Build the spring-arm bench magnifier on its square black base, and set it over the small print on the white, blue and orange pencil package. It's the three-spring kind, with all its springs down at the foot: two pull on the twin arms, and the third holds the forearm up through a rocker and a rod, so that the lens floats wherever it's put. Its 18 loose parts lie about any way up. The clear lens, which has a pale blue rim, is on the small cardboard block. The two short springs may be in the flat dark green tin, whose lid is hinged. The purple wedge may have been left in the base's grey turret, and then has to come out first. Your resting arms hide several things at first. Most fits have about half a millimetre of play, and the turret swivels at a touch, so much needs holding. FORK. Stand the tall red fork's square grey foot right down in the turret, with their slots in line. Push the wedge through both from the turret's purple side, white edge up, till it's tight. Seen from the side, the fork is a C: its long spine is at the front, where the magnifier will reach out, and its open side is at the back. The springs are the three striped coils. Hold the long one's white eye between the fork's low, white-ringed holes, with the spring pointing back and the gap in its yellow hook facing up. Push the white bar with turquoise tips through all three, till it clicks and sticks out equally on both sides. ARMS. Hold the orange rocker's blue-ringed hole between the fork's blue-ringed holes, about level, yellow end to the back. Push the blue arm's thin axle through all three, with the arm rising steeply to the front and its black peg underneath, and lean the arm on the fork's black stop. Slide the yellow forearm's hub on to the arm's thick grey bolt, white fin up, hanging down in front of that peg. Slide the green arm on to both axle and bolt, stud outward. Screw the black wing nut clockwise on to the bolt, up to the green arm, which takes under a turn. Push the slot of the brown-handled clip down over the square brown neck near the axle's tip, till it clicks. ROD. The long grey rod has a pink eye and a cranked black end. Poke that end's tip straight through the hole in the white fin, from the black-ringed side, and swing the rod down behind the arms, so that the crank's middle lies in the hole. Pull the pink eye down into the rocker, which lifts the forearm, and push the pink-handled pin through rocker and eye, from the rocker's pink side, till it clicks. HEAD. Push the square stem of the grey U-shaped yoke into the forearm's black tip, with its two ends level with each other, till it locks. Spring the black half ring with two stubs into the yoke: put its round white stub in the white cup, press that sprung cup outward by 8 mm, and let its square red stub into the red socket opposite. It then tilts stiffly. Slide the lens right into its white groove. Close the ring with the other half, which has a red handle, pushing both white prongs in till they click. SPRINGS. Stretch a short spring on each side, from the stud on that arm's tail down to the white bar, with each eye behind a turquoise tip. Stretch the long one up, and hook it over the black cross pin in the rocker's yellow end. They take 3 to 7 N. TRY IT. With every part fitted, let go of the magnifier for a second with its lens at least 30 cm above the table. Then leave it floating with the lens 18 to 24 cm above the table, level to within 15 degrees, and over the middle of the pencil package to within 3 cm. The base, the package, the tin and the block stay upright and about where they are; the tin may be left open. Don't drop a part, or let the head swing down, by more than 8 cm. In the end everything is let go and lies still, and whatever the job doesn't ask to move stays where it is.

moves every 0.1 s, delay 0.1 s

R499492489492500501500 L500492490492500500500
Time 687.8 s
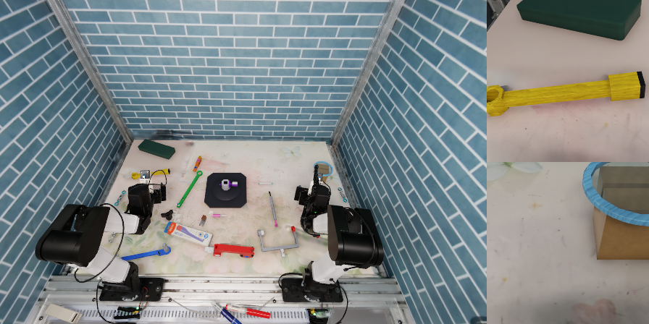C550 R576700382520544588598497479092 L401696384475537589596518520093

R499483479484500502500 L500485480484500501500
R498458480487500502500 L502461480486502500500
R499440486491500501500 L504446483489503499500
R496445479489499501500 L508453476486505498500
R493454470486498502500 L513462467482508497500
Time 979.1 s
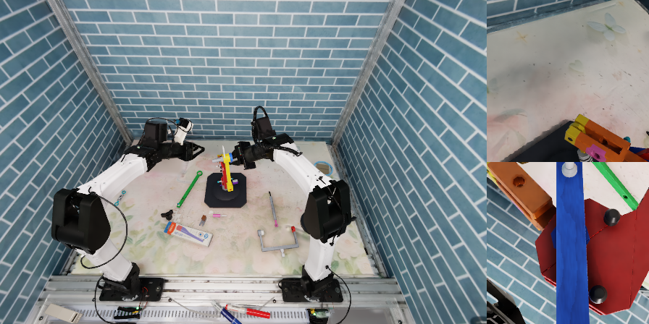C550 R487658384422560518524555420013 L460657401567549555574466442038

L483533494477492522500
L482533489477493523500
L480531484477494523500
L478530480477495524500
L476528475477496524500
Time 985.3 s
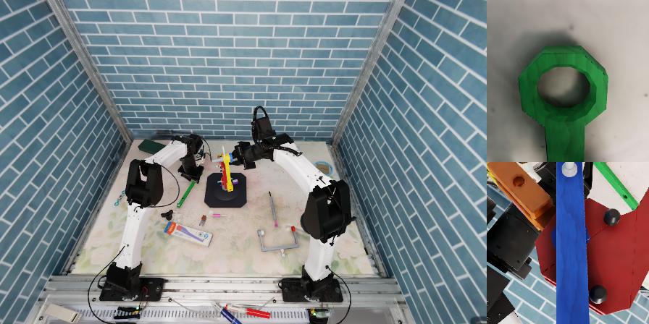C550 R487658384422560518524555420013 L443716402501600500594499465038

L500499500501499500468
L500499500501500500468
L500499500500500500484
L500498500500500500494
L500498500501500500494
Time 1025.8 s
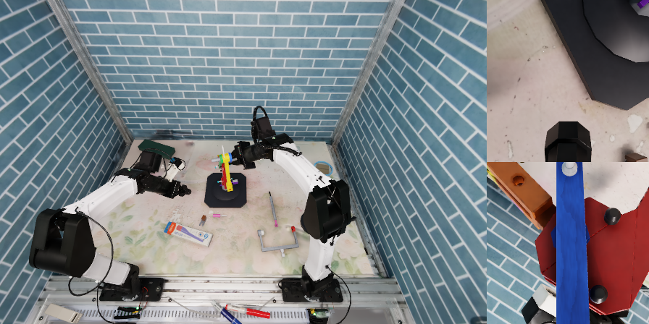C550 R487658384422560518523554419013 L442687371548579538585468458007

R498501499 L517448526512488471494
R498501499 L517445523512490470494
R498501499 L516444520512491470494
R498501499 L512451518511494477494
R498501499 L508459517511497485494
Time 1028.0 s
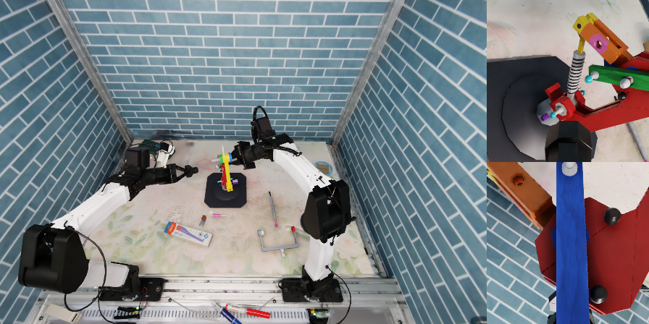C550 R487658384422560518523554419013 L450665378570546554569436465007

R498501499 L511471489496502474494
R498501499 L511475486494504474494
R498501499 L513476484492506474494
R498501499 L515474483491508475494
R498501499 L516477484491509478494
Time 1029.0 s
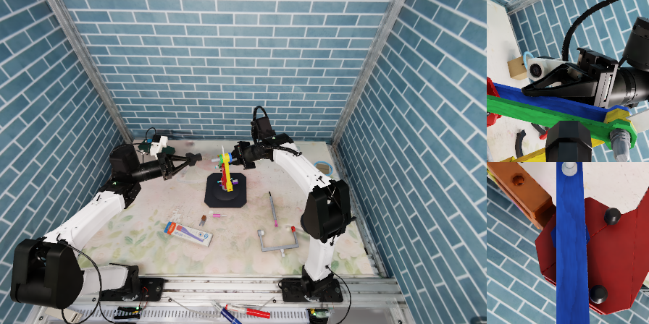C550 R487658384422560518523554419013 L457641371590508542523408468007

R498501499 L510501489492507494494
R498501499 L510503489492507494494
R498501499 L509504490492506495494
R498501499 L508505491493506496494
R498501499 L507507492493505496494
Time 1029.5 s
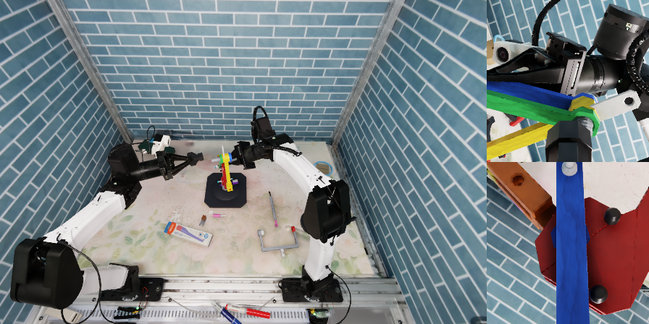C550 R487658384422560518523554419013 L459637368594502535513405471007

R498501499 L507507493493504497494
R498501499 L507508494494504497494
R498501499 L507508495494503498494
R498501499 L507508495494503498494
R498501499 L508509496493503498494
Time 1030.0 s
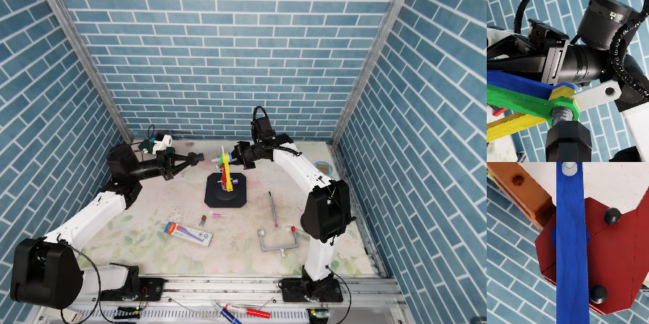C550 R487658384422560518523554419013 L461634365595499530508404474007

R498501499 L510509497494503498494
R498501499 L512511499495502499494
R498501499 L513513501495502500494
R498501499 L510514503495500500494
R498501499 L506515506495499500494
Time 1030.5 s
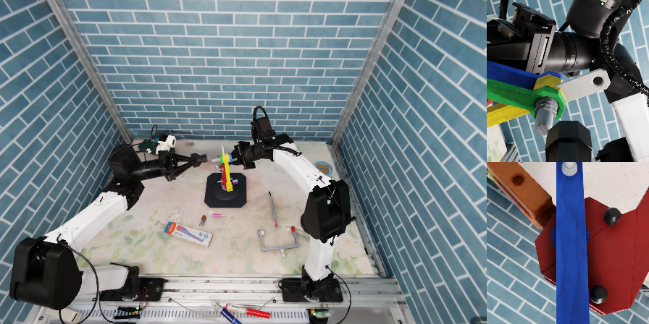C550 R487658384422560518523554419013 L464633363597498525504403475007

R498501499 L504514507495498500494
R498501499 L503514507495498501494
R498501499 L503515506495498501494
R498501499 L503515506495498501494
R498501499 L503514505496498501494
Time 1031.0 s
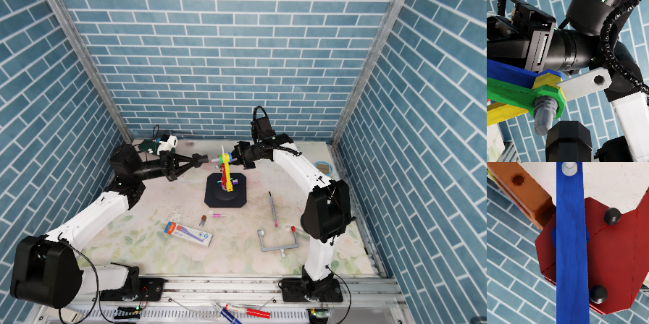C550 R487658384422560518523554419013 L464633363597498525504403476007

R498501499 L501512504497498501494
R498501499 L500508503
R498501499 L500504501
R498501499 L500502500
R498501499
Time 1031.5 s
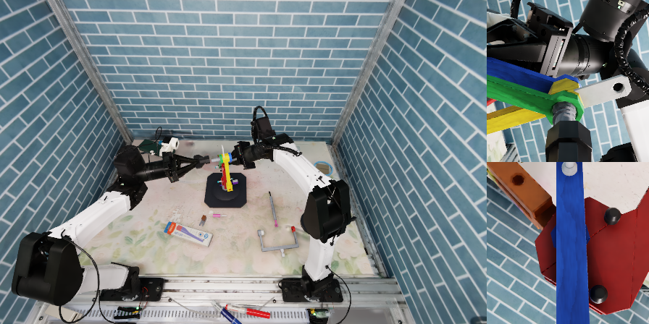C550 R487658384422560518523554419013 L465636364596499527505402479007

R498501499
R498501499
R498501499
R498501499
R498501499
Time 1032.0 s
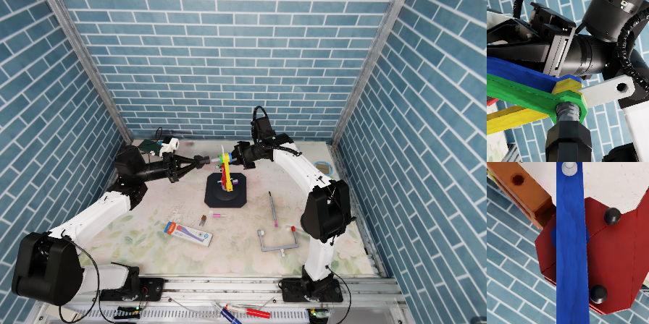C550 R487658384422560518523554419013 L465637364596500527505402479007

R498501499
R498501499 L501500499500500499494
R498501499 L502502499
R498501499 L502502498501500497494
R498501499 L502499499502499496494
R498501499 L501496500502499497494
R498501499 L501493501503499497494
R498501499 L500492502503499498494
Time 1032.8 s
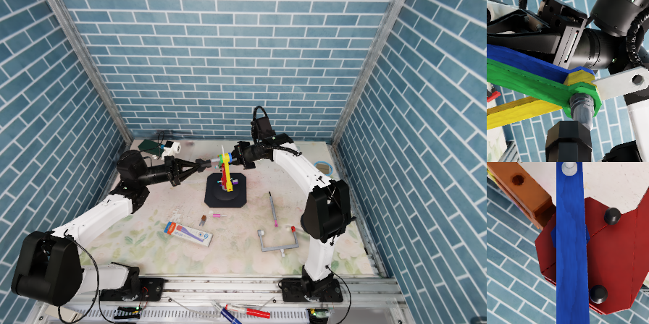C550 R487658384422560518523554419013 L466639363596499527504402480007

R498501499 L499493502
R498501499 L499495502
R498501499 L499495502
R498501499 L500496502
R498501499 L500497502
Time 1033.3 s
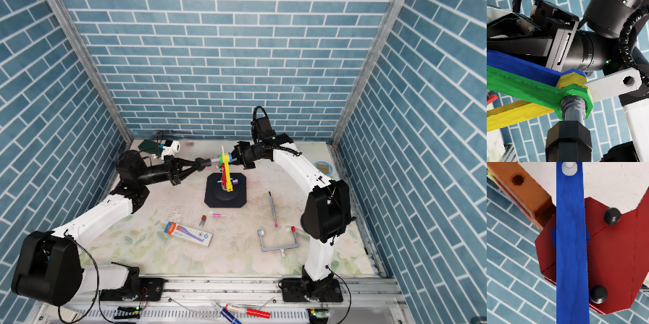C550 R487658384422560518523554419013 L466638363596497527503402479007

R498501499 L500498501
R498501499
R498501499
R498501499
R498501499
R498501499 L502499501
R498501499 L503499501
R498501499 L505498502500501500494
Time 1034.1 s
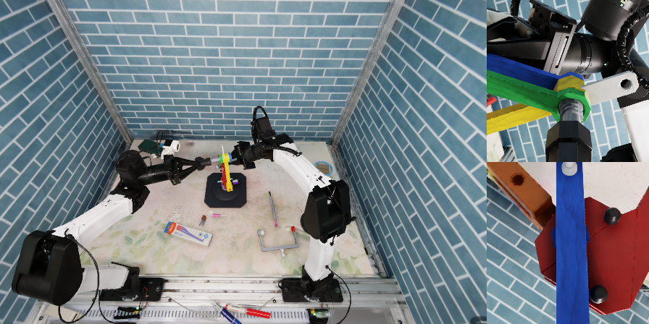C550 R487658384422560518523554419013 L466638364596497527503402479007

R498501499 L506498502
R498501499 L507496503
R498501499 L507496503
R498501499 L506496503
R498501499 L503497502
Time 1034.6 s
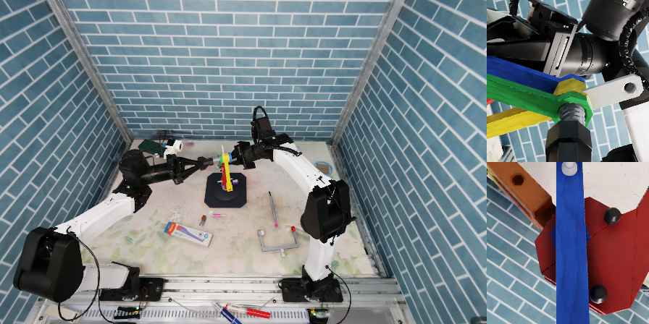C550 R487658384422560518523554419013 L468638364596497527502402479007

R498501499 L502497501
R498501499 L501497501
R498501499 L501497501
R498501499 L501498501
R498501499
R498501499
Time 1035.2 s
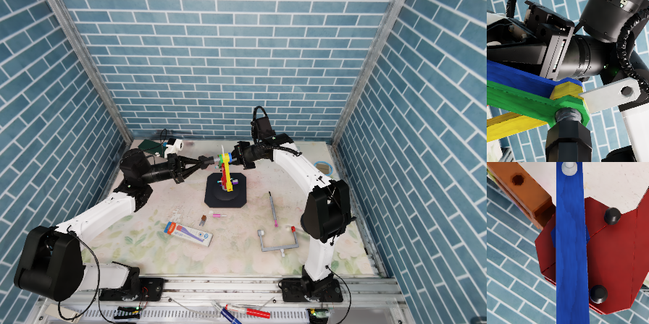C550 R487658384422560518523554419013 L468637365596496527502402478007

R498501499
R498501499
R498501499
R498501499
R498501499
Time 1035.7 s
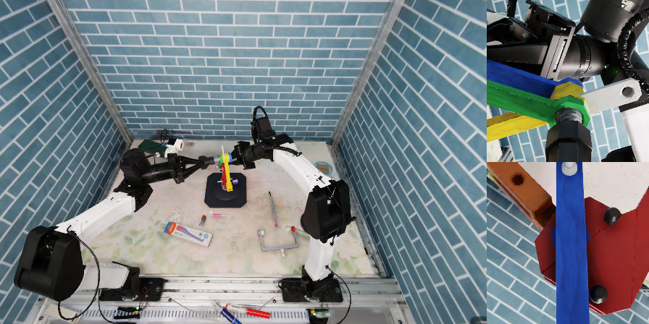C550 R487658384422560518523554419013 L469638365596497527502402479007

R498501499
R498501499 L502499500
R498501499 L504499501
R498501499 L506499502
R498501499 L506500502
R498501499 L504500502
R498501499
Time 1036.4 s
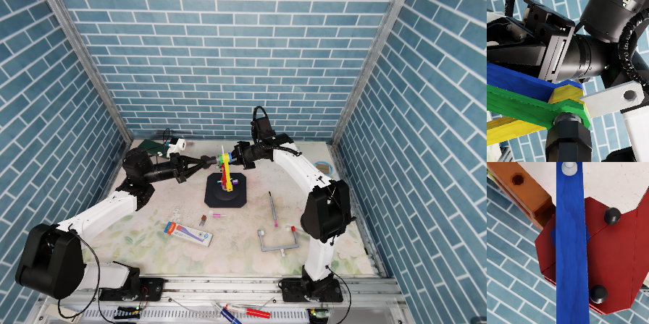C550 R487658384422560518523554419013 L470638365596497526502402479007

R498501499
R498501499
R498501499
R498501499
R498501499
R498501499
R498501499
R498501499
R498501499
R498501499
R498501499
R498501499 L500500500506500501494
R498501499 L500500500512499503494
R498501499 L500501500517499504494
R498501499 L500501500520498505494
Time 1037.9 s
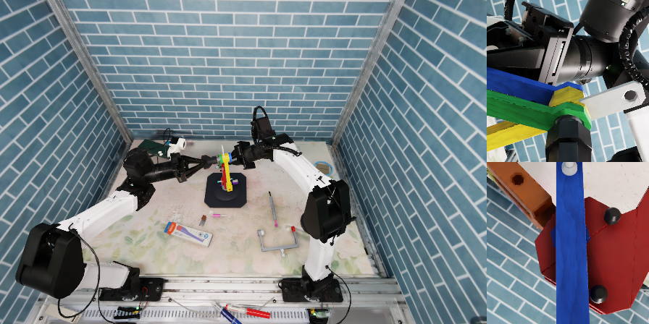C550 R487658384422560518523554419013 L471638365596497526504404473007

R498501499 L500501500522498505494
R498501499 L500501500523498505494
R498501499 L500501500523498505494
R498501499 L500501500524498506494
R498501499 L499502500524498506494
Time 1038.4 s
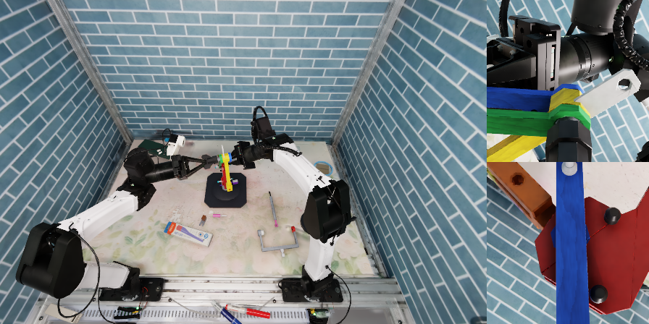C550 R487658384422560518523554419013 L471638365596497527510413452007

R498501499 L499502500524498506494
R498501499 L499501500524498505494
R498501499 L499501500524499505494
R499501499 L499502500524499505494
R499501499 L498501500524498506494
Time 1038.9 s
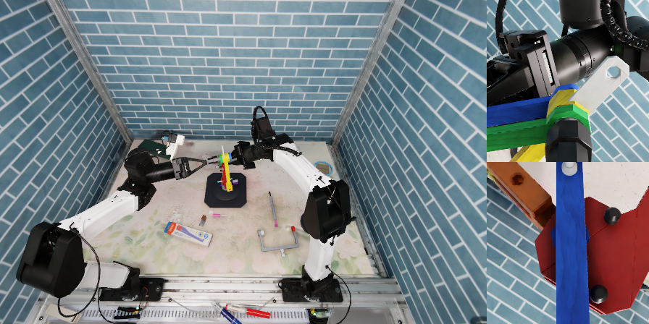C550 R487658384422560518523554419013 L471638366596496526516429431007

R498501499 L498501500524498506494
R498501499 L498501500524498506494
R499501499 L498501501524498506494
R498501499 L498501501524499506494
R498501499 L498501501524499505494
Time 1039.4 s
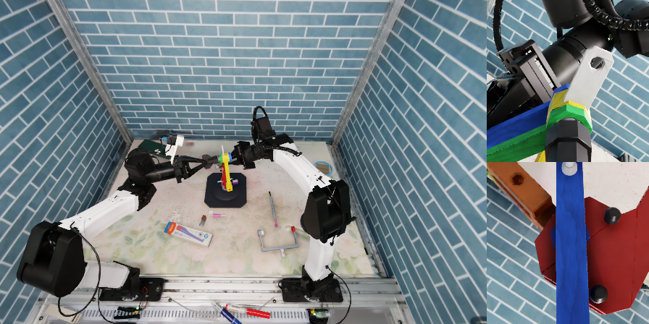C550 R487658384422560518523554419013 L472638366596496526521452415007

R499501499 L498501501524499505494
R499501499 L499501500524499506494
R498501499 L498501500524499506494
R498501499 L498501500524499506494
R498501499 L498501501523499506494
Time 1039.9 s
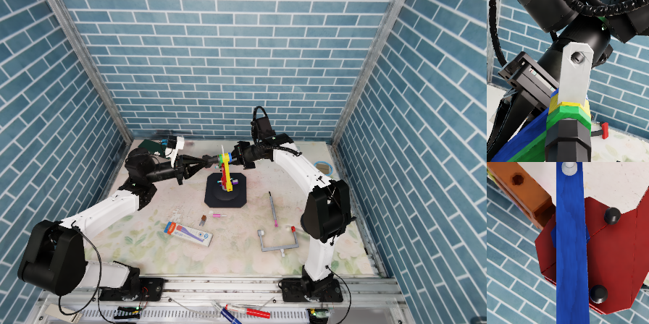C550 R487658384422560518523554419013 L472638366597496526524478406007

R499501499 L499501500523499506494
R499501499 L499501500523499506494
R498501499 L499501500523499506494
R498501499 L498500501523499505494
R499501499 L498501501522499505494
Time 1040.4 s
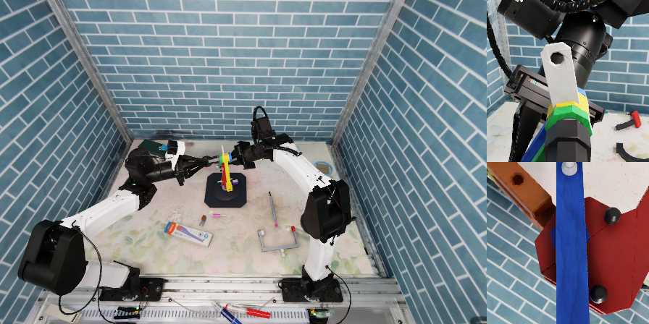C550 R487658384422560518523554419013 L472638366597496526526505404007

R499501499 L498501501522499506494
R499501499 L499500500516499504494
R499501499 L499500500511500503494
R498501499 L499500500505500501494
R499501499 L498501501
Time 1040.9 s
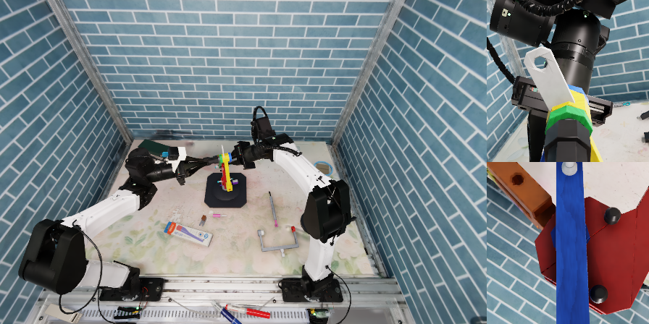C550 R487658384422560518523554419013 L472638366597496526526526407007

R499501499
R498501499
R498501499
R499501499
R499501499
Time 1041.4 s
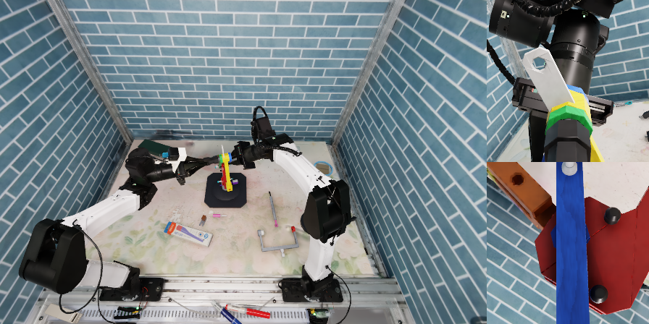C550 R487658384422560518523554419013 L472638366597496525526528407007

R498501499
R499501499
R499501499
R499501499
R499501499 L499500499506500502494
R499501499 L500500500512500503494
R498501499 L500500500517499505494
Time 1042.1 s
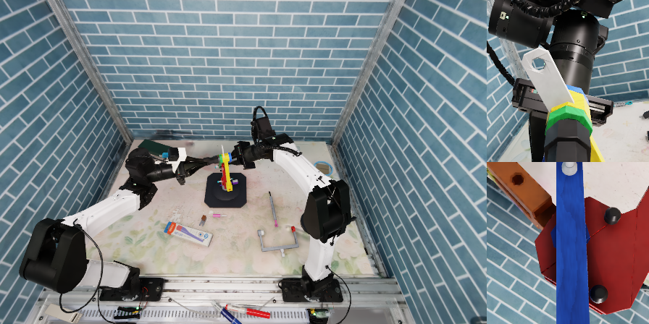C550 R487658384422560518523554419013 L472638366597495525525530408007

R498501499 L499500500520499506494
R499501499 L499500500521499506494
R499501499 L500500500522499507494
R498501499 L500500500522499507494
R498501499 L500500501523499507494
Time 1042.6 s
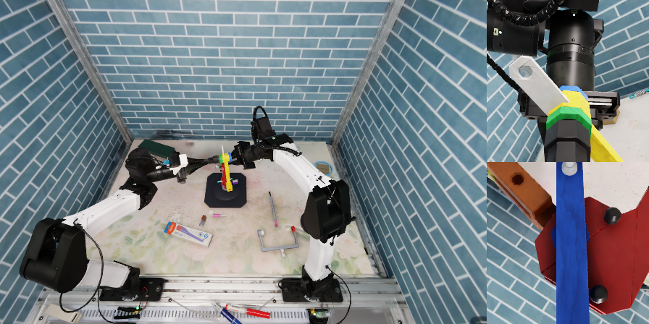C550 R487658384422560518523554419013 L472638366597495525524552418007

R499501499 L500500501522499507494
R499501499 L500499501522499507494
R499501499 L500499501522499507494
R499501499 L500499501521499507494
R498501499 L500499501521499507494
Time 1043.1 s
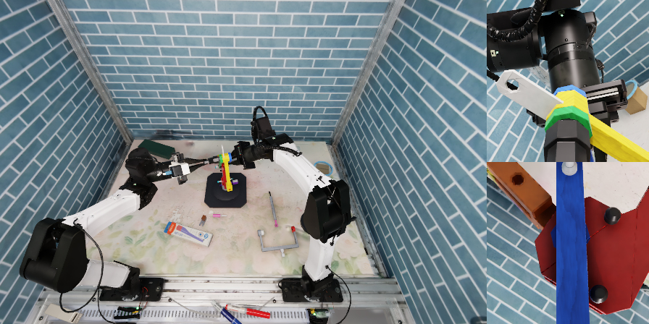C550 R487658384422560518523554419013 L472638366597495525520574436007

R498501499 L501499501521499507494
R499501499 L501499501521499507494
L501499501520499507494
R499501499 L501499501520500507494
R498501499 L501499501520500507494
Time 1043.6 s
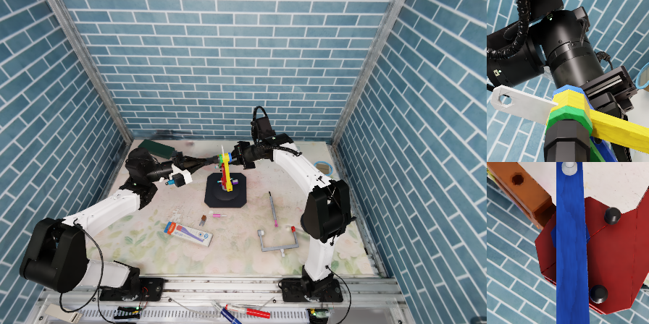C550 R487658384422560518523554419013 L472637366597495525515590458007

R498501499 L501499501520500507494
R499501499 L501499500520499507494
R499501499 L501499500520499507494
R499501499 L501499500520499507494
R499501499 L502499500520500507494
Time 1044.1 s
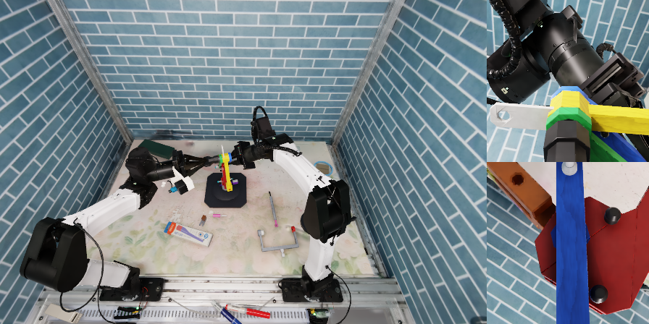C550 R487658384422560518523554419013 L472637366597496525509598484007

R499501499 L502499500520500507494
R499501499 L502499499520500507494
R498501499 L502499500520499507494
R499501499 L502499500519499507494
R499501499 L502499500519499507494
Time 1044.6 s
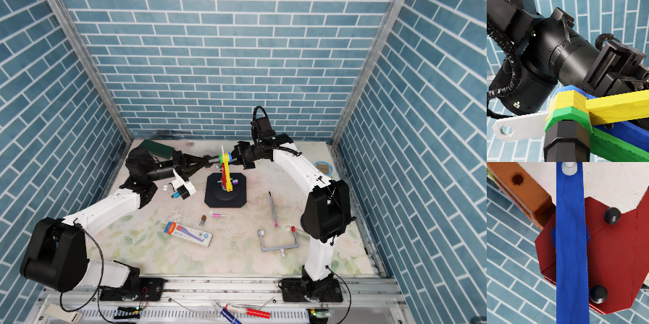C550 R487658384422559518523554419013 L472637366597496525502599510007

R499501499 L502499499519500507494
R499501499 L502499499519500507494
R499501499 L502499499513500506494
R499501499 L502499499507500504494
R499501499 L502499499502500502494
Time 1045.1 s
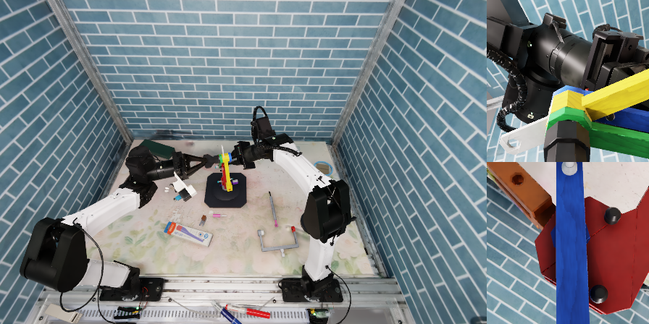C550 R487658384422559518523554419013 L472637366597497524495594533007

R499501499
R499501499
R498501499
R499501499
R499501499
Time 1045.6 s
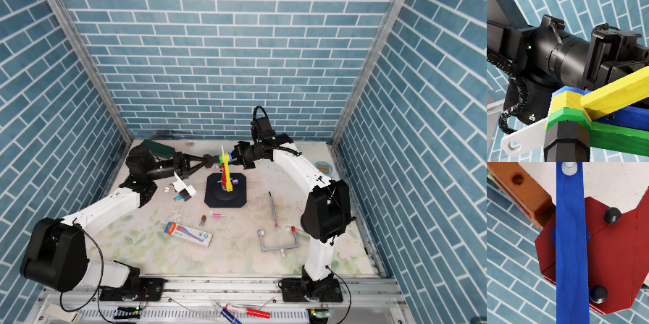C550 R487658384422559518523554419013 L472637366597497524494593535007

R499501499
R499501499
R499501499
R499501499
R499501499
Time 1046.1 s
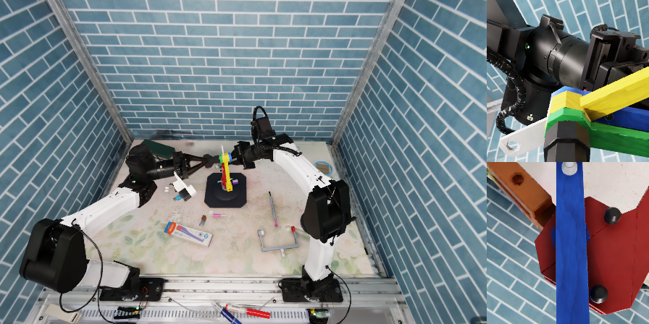C550 R487658384422559518523554419013 L472637366597498524494594534007

R499501499
R499501499 L500500500501500500540
R499501499 L500499500501500500540
R499501499 L500499499501500500540
R499501499 L500500498501501500519
R499501499 L500500498501501500513
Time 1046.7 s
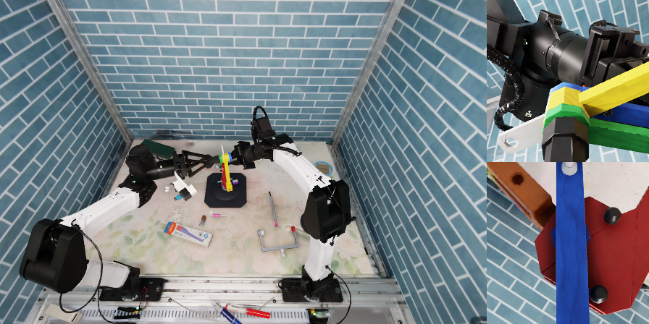C550 R487658384422559518522554419013 L472637367597498526493594534056

R499501499 L500500498
R499501499 L500500498
hold
R499501499
R499501499 L501500498
R499501499 L503500498
R499501499 L503501498478502494500
R499501499 L502501499456502488500
L501501500438502484500
